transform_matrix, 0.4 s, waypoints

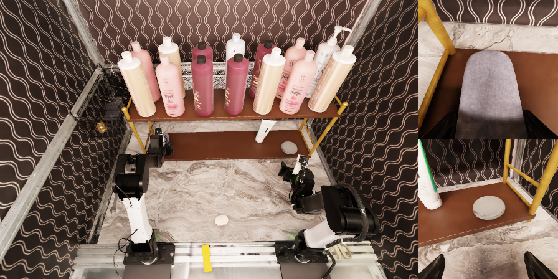R 361 -350 88, 93 -18 -31, -21 -97 -7, 92. L 529 320 46, 80 9 -60, 11 -99 0, 75. Camera -122 51 907, 63 1 -78, -1 -100 -2
right matrix: 0.286 -0.213 0.934 0.361 -0.127 -0.975 -0.183 -0.350 0.950 -0.066 -0.306 0.088; gripper: 0.092
left matrix: 0.597 0.107 0.795 0.529 0.065 -0.994 0.085 0.320 0.800 0.001 -0.600 0.046; gripper: 0.075

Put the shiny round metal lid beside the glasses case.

right matrix: 0.372 -0.257 0.892 0.392 -0.146 -0.965 -0.217 -0.356 0.917 -0.049 -0.397 0.084
left matrix: 0.563 0.090 0.822 0.479 0.054 -0.996 0.071 0.308 0.825 0.005 -0.566 0.116; gripper: 0.076
